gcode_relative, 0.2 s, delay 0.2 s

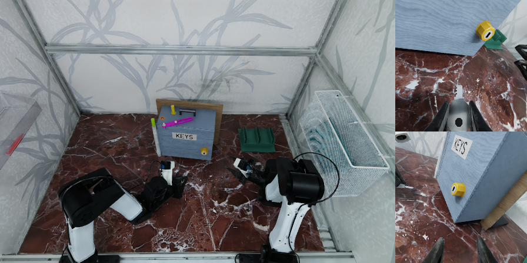R 362 -200 101, 58 80 -11, 77 -50 40, 37. L 311 -2 64, 74 -57 -36, -40 -80 44, 25. Camera -151 -43 902, 65 -2 -76, -1 -100 2

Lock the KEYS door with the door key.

T1 G91 G1 X0.0 Y0.0 Z0.0 A0.0 B0.0 C0.0 S37.1
T2 G91 G1 X2.0 Y-7.6 Z5.0 A-6.6 B3.0 C1.8 S0.4
